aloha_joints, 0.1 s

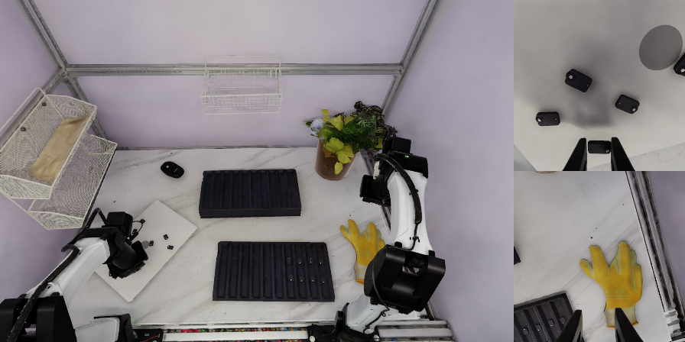R joints -19 92 94 -75 0 -1, 331 -410 212, 28 -9 -96, -30 -95 0, 27. L joints 2 72 40 -54 0 -33, 200 311 42, 8 0 -100, 57 -82 5, 17. Camera -121 -55 905, 63 -2 -77, -2 -100 0
[0.034, 1.252, 0.702, -0.935, 0.006, -0.575, 0.18, -0.332, 1.612, 1.644, -1.300, -0.006, -0.017, 0.29]

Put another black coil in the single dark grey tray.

[-0.094, 1.148, 0.723, -0.974, 0.004, -0.585, 0.02, -0.332, 1.612, 1.644, -1.300, -0.006, -0.017, 0.29]
